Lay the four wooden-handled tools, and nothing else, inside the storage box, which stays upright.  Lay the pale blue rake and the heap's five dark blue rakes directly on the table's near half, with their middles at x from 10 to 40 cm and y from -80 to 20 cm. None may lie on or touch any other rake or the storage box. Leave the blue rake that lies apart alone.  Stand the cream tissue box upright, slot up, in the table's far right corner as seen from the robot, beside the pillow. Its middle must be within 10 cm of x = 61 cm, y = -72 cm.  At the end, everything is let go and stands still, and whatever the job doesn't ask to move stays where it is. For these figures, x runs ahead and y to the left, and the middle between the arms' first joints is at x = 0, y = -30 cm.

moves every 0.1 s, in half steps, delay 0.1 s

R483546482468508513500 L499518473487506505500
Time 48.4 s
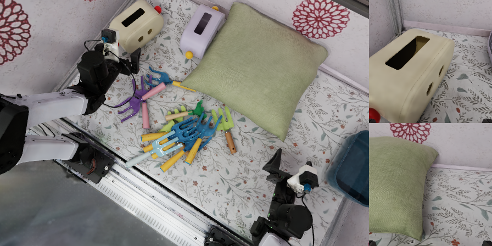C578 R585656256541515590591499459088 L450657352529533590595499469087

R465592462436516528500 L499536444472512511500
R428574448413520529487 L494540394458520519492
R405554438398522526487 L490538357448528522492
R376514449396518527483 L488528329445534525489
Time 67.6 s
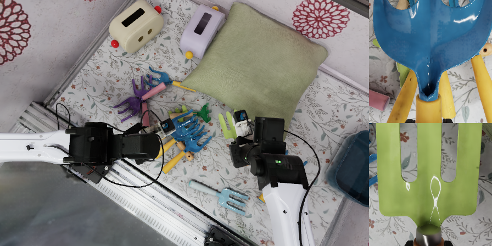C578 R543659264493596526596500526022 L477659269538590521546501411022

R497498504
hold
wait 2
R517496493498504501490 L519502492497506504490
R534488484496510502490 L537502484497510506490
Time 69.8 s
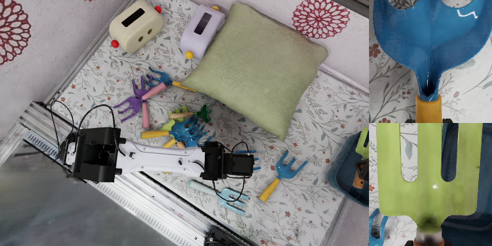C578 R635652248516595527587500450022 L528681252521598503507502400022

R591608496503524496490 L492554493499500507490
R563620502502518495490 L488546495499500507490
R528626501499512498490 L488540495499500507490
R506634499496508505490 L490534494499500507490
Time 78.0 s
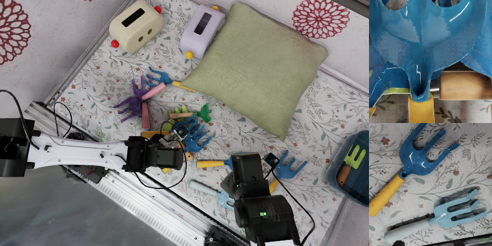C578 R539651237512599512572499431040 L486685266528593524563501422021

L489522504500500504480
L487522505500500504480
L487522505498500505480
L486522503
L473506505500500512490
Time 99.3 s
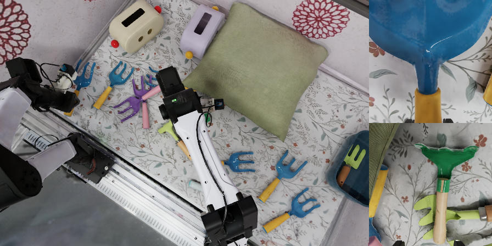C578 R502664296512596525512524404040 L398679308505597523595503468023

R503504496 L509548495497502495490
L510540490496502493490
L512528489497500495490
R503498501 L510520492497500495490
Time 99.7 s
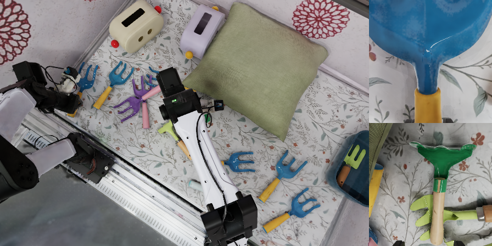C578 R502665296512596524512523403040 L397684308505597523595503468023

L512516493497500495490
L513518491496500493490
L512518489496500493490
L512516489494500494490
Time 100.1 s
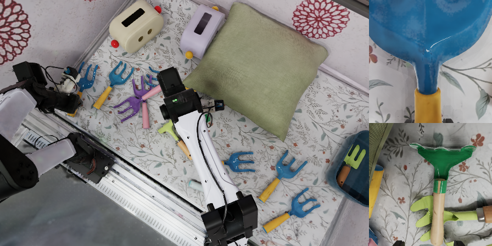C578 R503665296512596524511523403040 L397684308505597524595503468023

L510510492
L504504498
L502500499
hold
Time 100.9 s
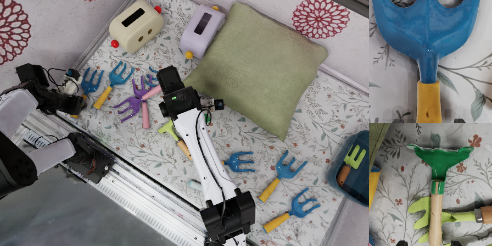C578 R503667296514597520511518402034 L399686307508597523595500468041

R523596517476506481500 L505484484492500498500
R526582506486504487500 L511466471486500496500
R530556488490502490500 L512426468485500494500
R524540498498502492500 L509390475489500497500
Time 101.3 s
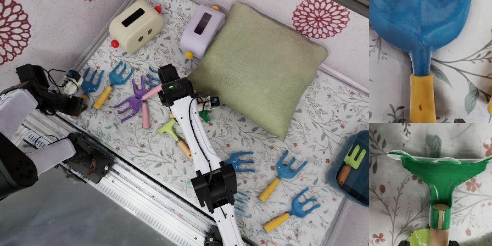C578 R505683299520598507510505401032 L400684305509598519595497468041

R520526503501500493500 L506366499497502499500
R515518503502500495500 L508362514501504502500
R514510504502498495468 L537382543501512502500
R515510503502498495468 L561400569501516502500
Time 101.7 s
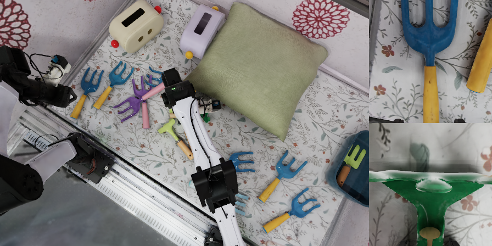C578 R506687297521598504509502400025 L399664310508597524594501467041

R514510504502498495483 L584428586497520499505
R512510505502500495483 L585444597497516499505
R512510505502500495483 L585454602497516499506
R512510505 L584454607498516501500
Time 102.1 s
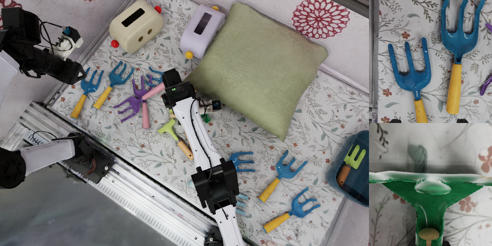C578 R507687297521598505509503400018 L414652326514596524588499452046

R514490504501500493490 L585458609501518502500
R514470501501500493490 L586460608501520502500
R514438504507500496490 L587468605499522503505
R508408502512498498490 L589472604498522501505
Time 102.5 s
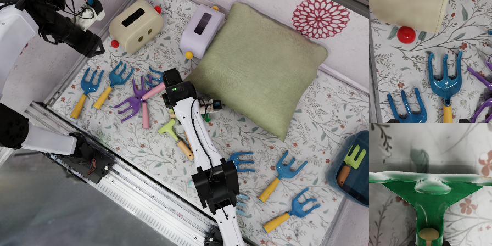C578 R508686298522597506509504400018 L430647346518596523581499442049

R502372504523498504490 L589478609501524502505
R497330506536498508490 L591480612504524500500
R497332504536498508490 L576502593504520500500
R497356504533498507490 L561524569503518501500
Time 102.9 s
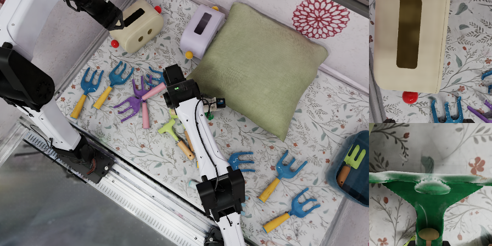C578 R508674298521597513508512401018 L445643367522594524574500433055

R498412501520498503490 L535546531497512504500
R499460498509498500490 L522552515496508505500
R499482498 L513534507499506503500
R499482498 L507520505
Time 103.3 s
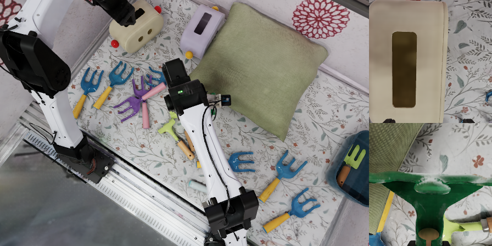C578 R508662299518596523508522403018 L451650373523595522571499429055

R497480499 L506512506
R497478499 L505508504
R497478499 L505508504
R497478499 L504508503
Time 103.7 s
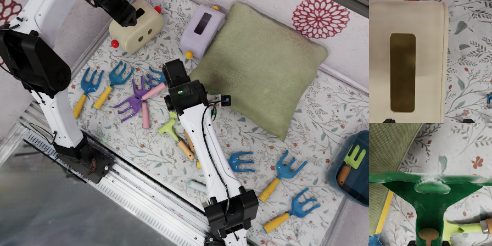C578 R508662299519595523508522403018 L451651374523595522571499429055

R497480499 L503508501
R497482499 L501508502
R500486500 L500508500
R500494500 L498506501
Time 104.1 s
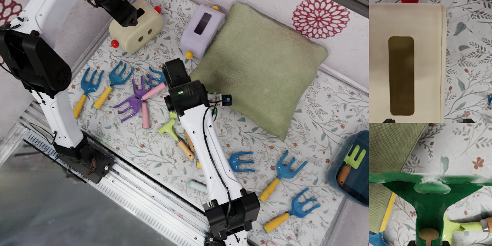C578 R509659299519595525508524403018 L452651374524595522569500428055

hold
hold
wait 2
R517496498498498501490
R536492494498494501490
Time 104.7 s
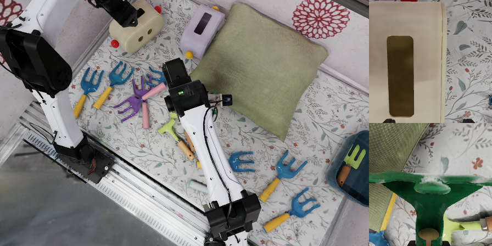C578 R509659299519595525509524403018 L452652374523595522569500428055

R574484478495488498490
R612478464492484498490
R640474455489478497490
R647476456487474498490
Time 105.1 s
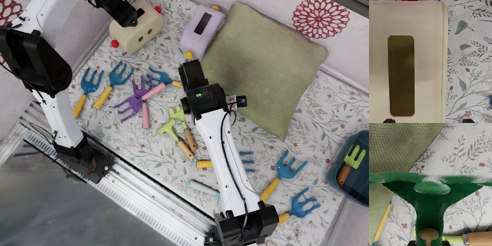C578 R525655293521595521514519403018 L452652374523595522569500428055

R644484455486468496490
R637492455485464497490
R636500453484462495490
R637500455485462494490
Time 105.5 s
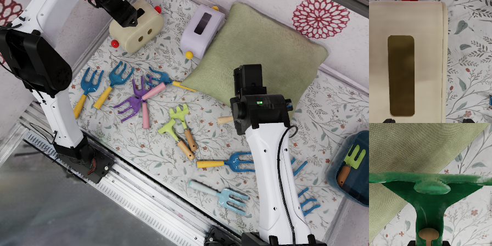C578 R552649285523596517524511404018 L452652374523595522569500428055

R638504456485462494490
R639504458488462495490
R640508460488462495490
R640512460490460494490
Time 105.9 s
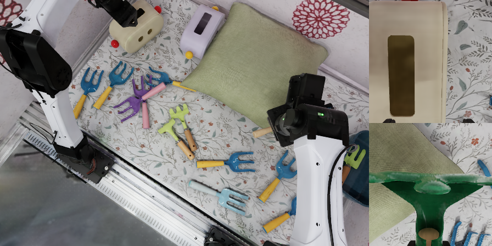C578 R574648277525596513535504406018 L452652374523595522569500428055

R642516463489460492490
R641518466491460491490
R642522468493460492490
R648528474493460492490
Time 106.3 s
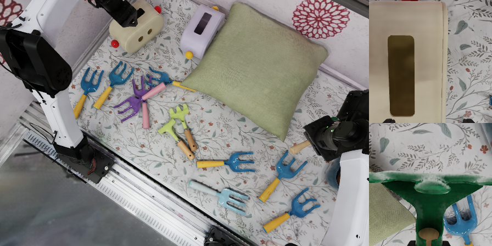C578 R599647268529595510546496412018 L452652374523595522569500428055

R651536481493460492490
R653546484493460492490
R651554484493460492490
R650556482493460492490
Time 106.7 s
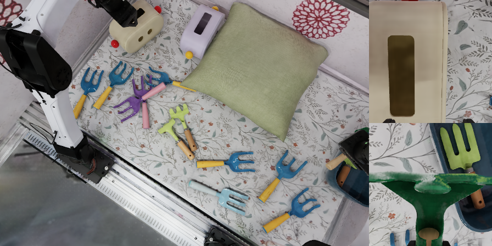C578 R627650258533594509559487420018 L452652374523595522569500428055

R652556483495460491490
R654558482497460490490
R627582490495466496490
R599604498496470502490
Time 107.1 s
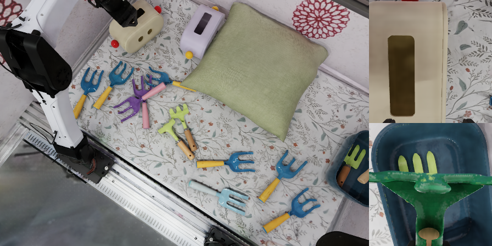C578 R649654251537593509567480428018 L452652374523595522569500428055

R555626513496478509490
R525636525497484515490
R507618530501488513490
R507596530506492511490
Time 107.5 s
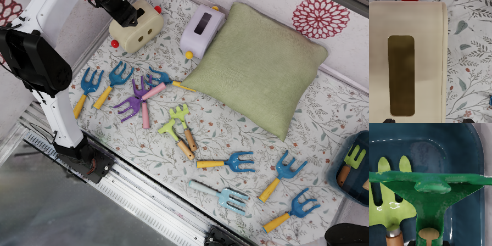C578 R658669247533594505573478435018 L452652374523595522569500428055

R503578526507494508490
R496576523507496508490
R492572518505496509490
R491568516506496511490
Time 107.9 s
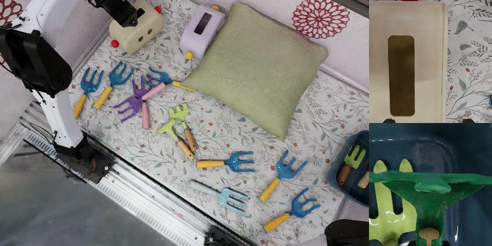C578 R659674248532594505574478436018 L452652374523595522569500428055

R493556520505498509490
R494554519507498508490
R492554518506498511490
R492554518506498511490
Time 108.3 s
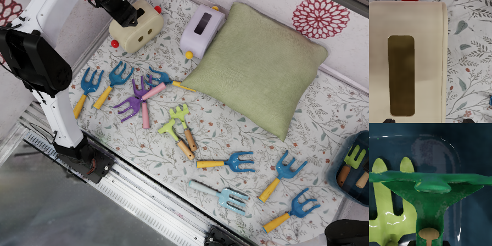C578 R659676248532594505574478436018 L452652374523595522569500428055

R490550515505498509490
R492532511504498507490
R495510507
R504494507
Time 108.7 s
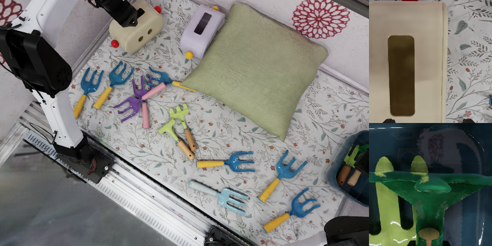C578 R658683249527596506576483437018 L452652374523595522569500428055

R505490504
R504492500
R504492500
R504492500
R504492500
R502494499
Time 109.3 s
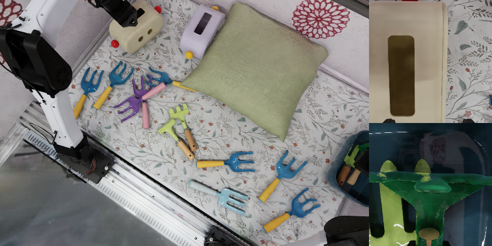C578 R658683250527596508576483437018 L452652374523595522569500428055

R501496497
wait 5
R499500498500502500515
R499500498500502500515
R499500498500500500513
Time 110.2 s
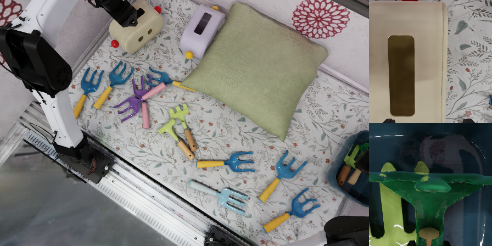C578 R658682250528596508576483437031 L452652374523595522569500428055

hold
R487482493497500504500
R474466487496500505500
R464424483496500505500
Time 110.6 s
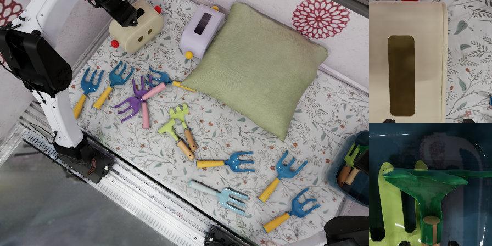C578 R657683249526596507576484437031 L452652374523595522569500428055

R457382485
R438358495504494498500
R422352508506490494500
R383392523507478496500
